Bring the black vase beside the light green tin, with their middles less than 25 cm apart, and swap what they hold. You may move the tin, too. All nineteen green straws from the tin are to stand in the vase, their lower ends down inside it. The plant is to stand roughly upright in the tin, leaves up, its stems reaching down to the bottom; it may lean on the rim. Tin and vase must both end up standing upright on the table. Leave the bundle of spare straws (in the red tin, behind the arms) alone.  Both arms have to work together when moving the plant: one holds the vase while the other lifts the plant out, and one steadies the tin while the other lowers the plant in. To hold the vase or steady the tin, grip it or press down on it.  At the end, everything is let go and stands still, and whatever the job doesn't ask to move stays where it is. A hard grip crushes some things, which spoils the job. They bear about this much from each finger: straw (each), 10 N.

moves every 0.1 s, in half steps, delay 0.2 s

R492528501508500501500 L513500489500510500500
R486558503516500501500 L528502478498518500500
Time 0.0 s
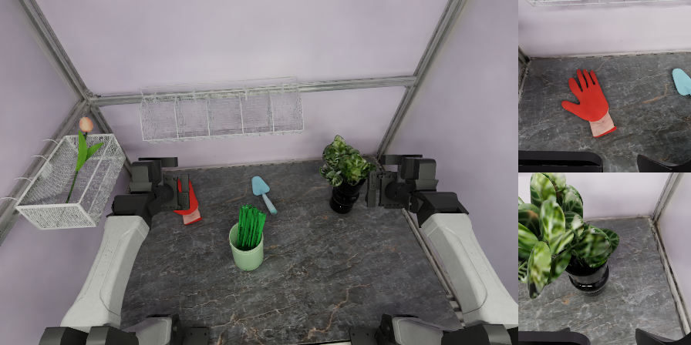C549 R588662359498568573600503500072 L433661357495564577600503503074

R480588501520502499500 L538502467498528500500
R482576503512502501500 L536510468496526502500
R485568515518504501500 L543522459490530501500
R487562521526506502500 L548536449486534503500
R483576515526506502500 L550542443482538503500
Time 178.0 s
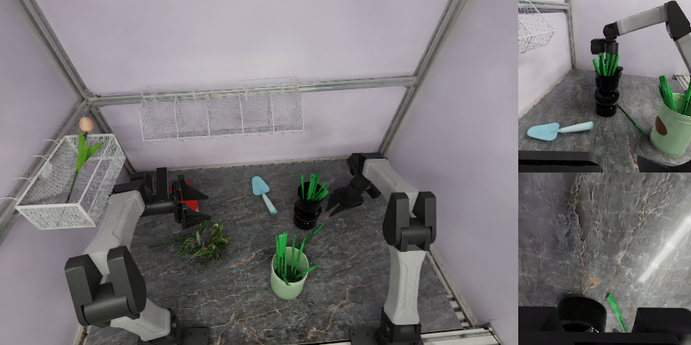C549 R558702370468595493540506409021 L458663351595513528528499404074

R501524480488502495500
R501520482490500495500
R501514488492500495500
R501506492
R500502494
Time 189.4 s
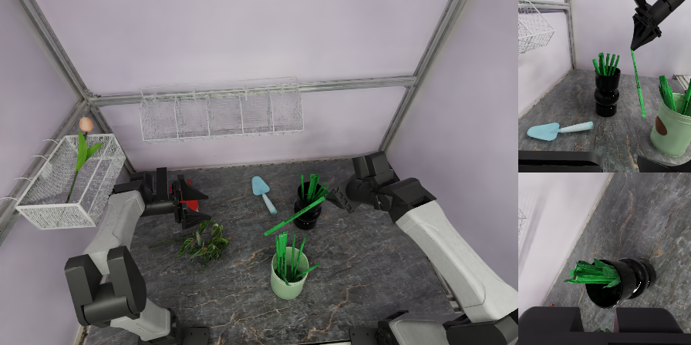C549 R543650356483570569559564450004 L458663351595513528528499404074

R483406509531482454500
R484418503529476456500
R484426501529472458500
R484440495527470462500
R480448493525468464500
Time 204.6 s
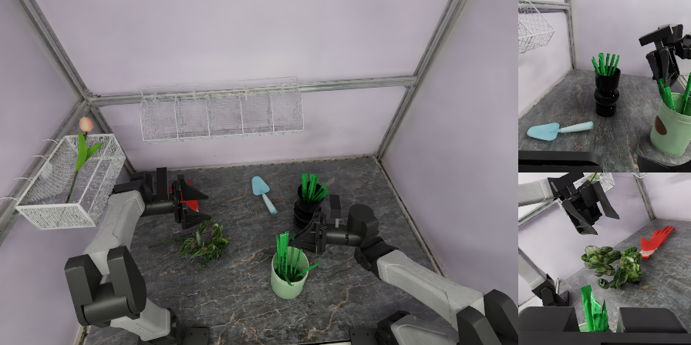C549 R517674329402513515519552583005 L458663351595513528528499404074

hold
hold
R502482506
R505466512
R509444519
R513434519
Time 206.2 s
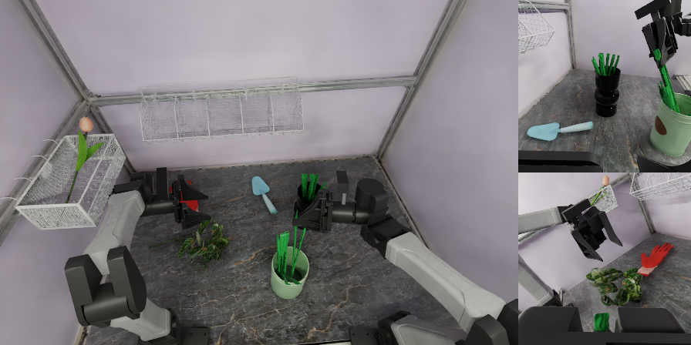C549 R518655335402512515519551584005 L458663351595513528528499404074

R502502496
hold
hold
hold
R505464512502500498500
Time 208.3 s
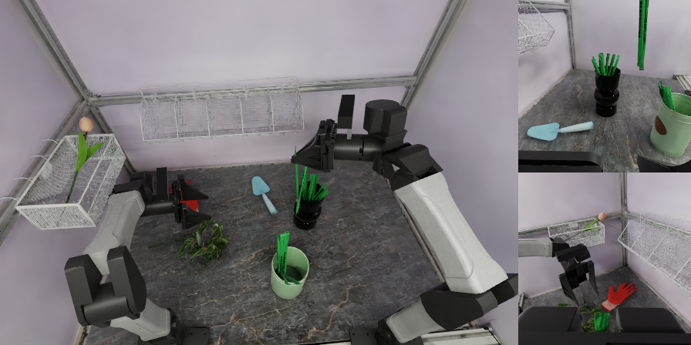C549 R516612355406521527529511595005 L458663351595513528528499404074

R484502529509506493500
R486504525507506492500
R491508519504506494500
R493508516502504496500
R493508514
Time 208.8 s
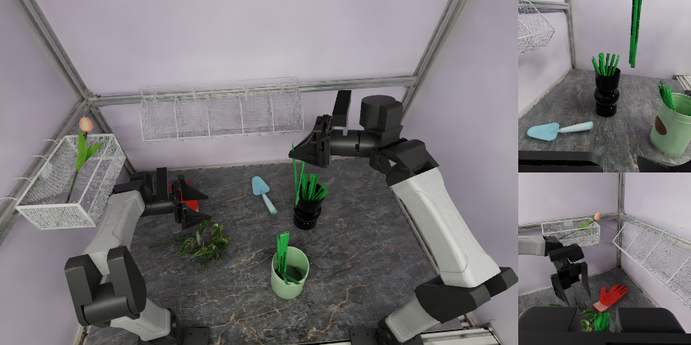C549 R515611357407522529531505595005 L458663351595513528528499404074

R491508511
R493508512
R493508512
R495504508
R498500504
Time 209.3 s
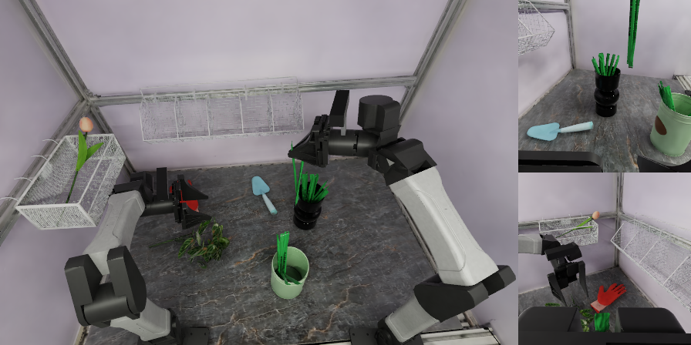C549 R514612358407522530531505595005 L458663351595513528528499404074

hold
R500496498
hold
hold
hold
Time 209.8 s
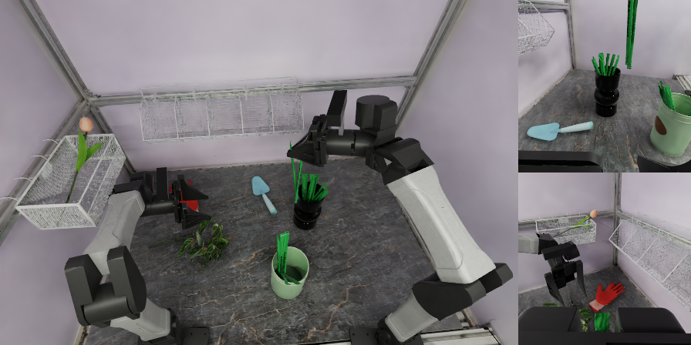C549 R514612359408523530532505595005 L458663351595513528528499404074

R515512517
R530526534
R548528555
R559528570500500504500
R544522557
R541510553504492506500
R543496551508490507500
R535486540510490507500
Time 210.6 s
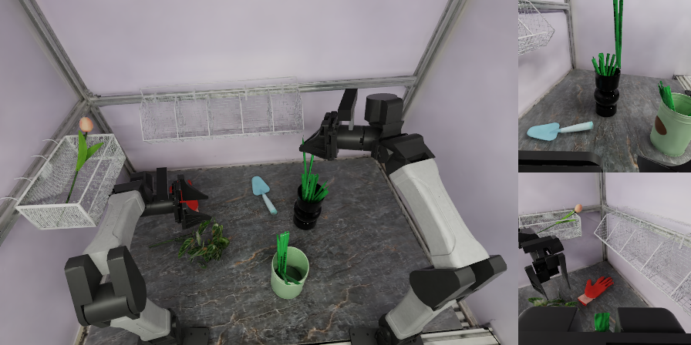C549 R524618371409524534536507593005 L458663351595513528528499404074

R534516530507494509500
R525550514503492508500
R516548505503492508500
R514544499507494509500
R517532493517496511500
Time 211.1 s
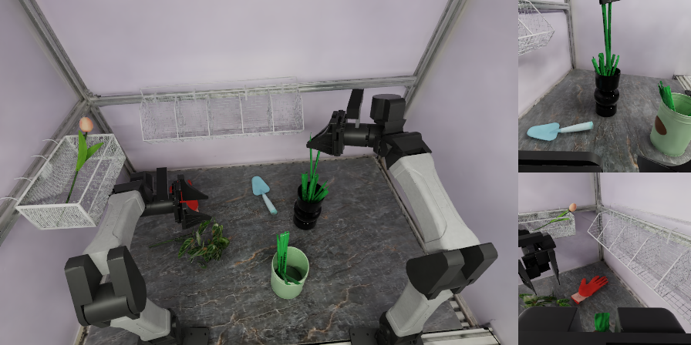C549 R530625378408522532535509593005 L458663351595513528528499404074

R515522487519496511500
R513524489517496513500
R512524495519496513500
R513532493515498513500
R511536493513498511500
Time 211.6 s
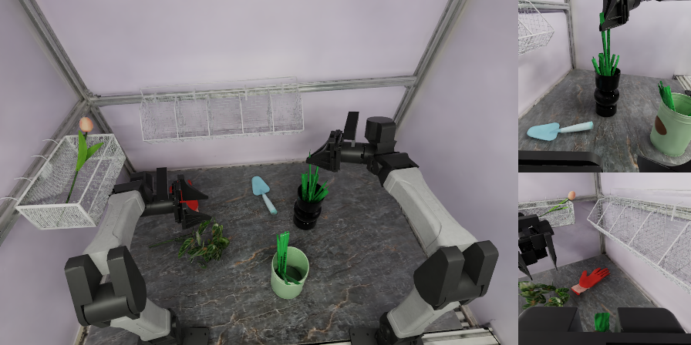C549 R531641378407519531533509594005 L458663351595513528528499404074

R509538493513498509500
R509540491513498509500
R509536491514498507500
R509532493514498507500
R508512495514498507500
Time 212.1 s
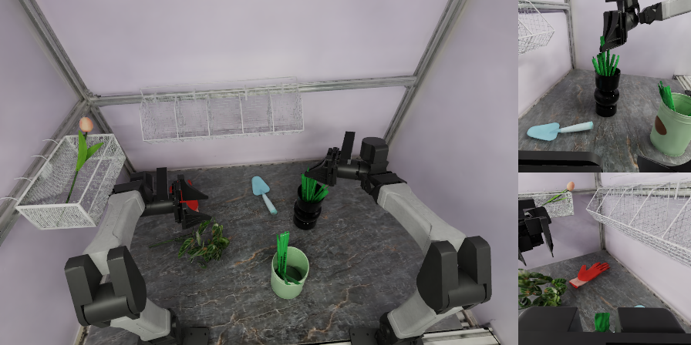C549 R532655378407518531533510594005 L458663351595513528528499404074

R508502495512498507500
R508492495510498505507
R508490495508498505507
R508490495506498504505
R509494493504498504500
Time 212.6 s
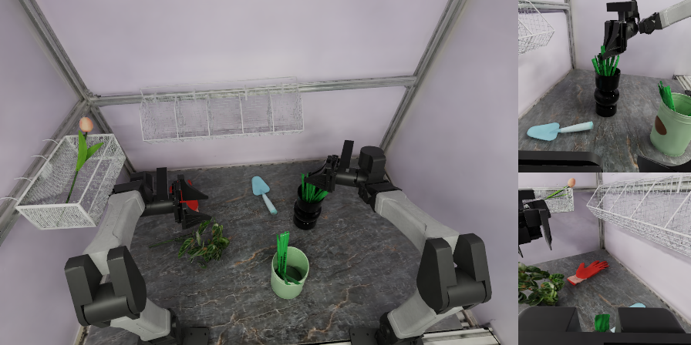C549 R532659378406515532533506594011 L458663351595513528528499404074

R509496491
R509498491
R507496490500498504516
R503492492500498502516
R500490494502498502508
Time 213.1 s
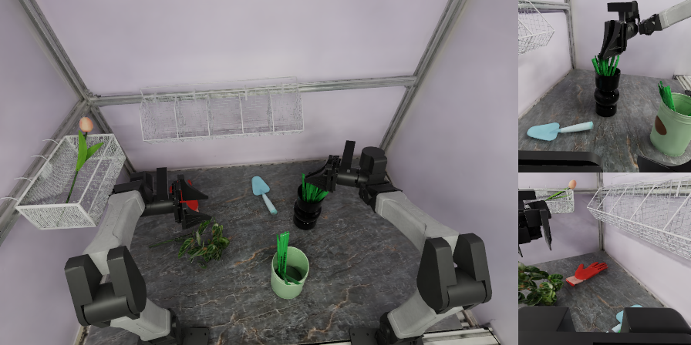C549 R533660378406514532533506594019 L458663351595513528528499404074

R500490494
R500492496
hold
hold
R502504502
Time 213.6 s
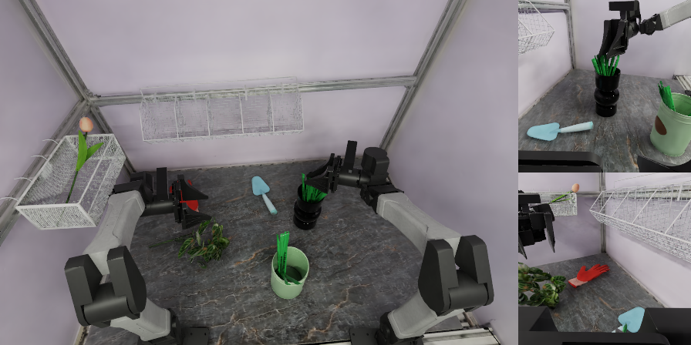C549 R533658377406512531531505595027 L458663351595513528528499404074

R502504502
R502502502
R512474497
R523448492
R541418485
R552392479
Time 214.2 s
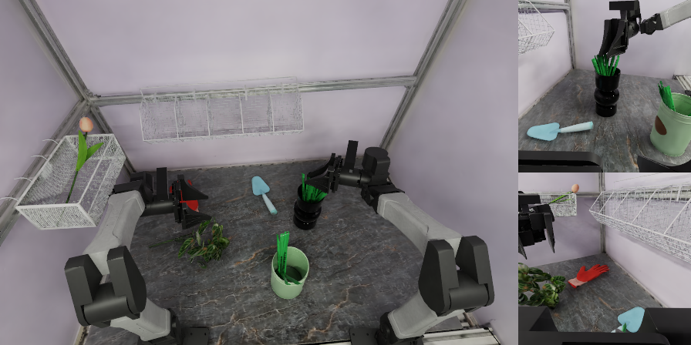C549 R534658377406513531532506595027 L458663351595513528528499404074

R549394461500496498500
R542416445494494498500
R507466424482488497505
R478504414472486496505
R458526411468484496500
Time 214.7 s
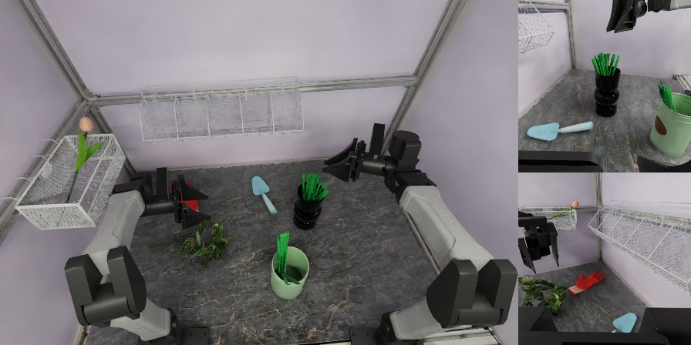C549 R544639373406511533534504594027 L458663351595513528528499404074

R462526433474486496500
R461532431474488496500
R461536429474488494500
R454538417470488494500
R464528435476492494500
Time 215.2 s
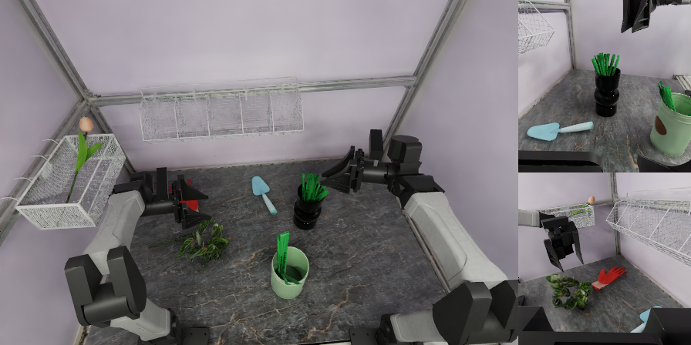C549 R538640358404516523526517595031 L458663351595513528528499404074

R468528438476494494508
R466532438472496492508
R457538425468494492505
R468532442472496492500
R470534444472498492500
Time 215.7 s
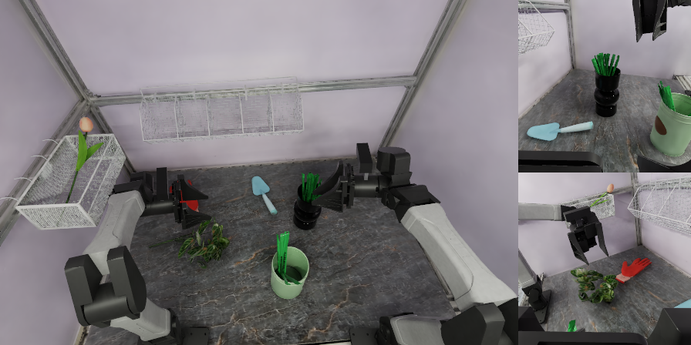C549 R531643345403519513518526595039 L458663351595513528528499404074

R468540444472498492500
R460546433470496492500
R463558447476496492500
R472562470484500495500
R479560489490504495500
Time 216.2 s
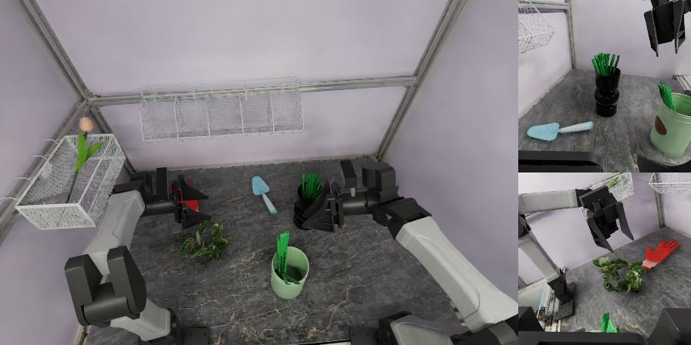C549 R523650329403523502512542590039 L458663351595513528528499404074

R482554501496504496500
R485540507
R487532511506504500500
R489530511506504500500
R489524509506504498500
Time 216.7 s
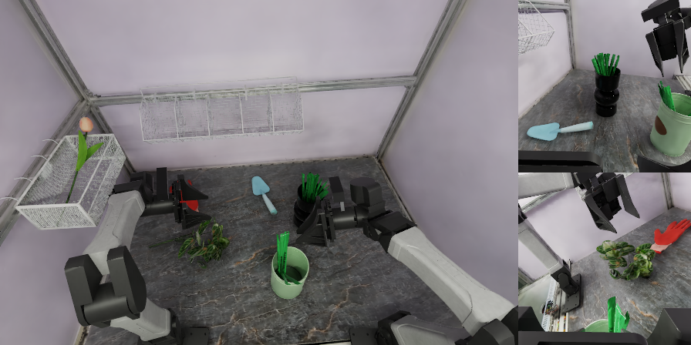C549 R521662327403525500513547587039 L458663351595513528528499404074

R487518509506502498500
R487518509506502498500
R489522507
R491526507
R491522507
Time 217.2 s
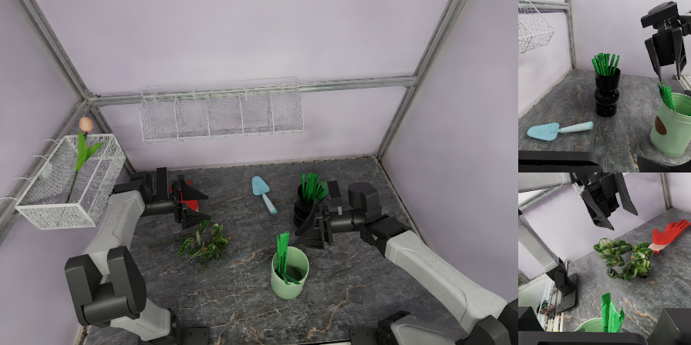C549 R520665327403524501512545588039 L458663351595513528528499404074

R491516507
R491512507
R494512506
R494512506
R494512504
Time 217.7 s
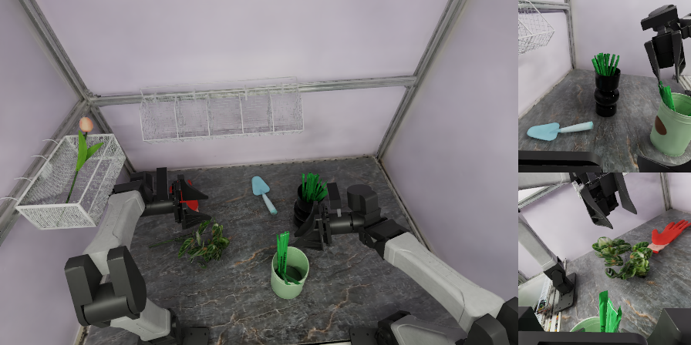C549 R520666327403524502512544589039 L458663351595513528528499404074

R496512504
R498510504
R500506502
hold
hold
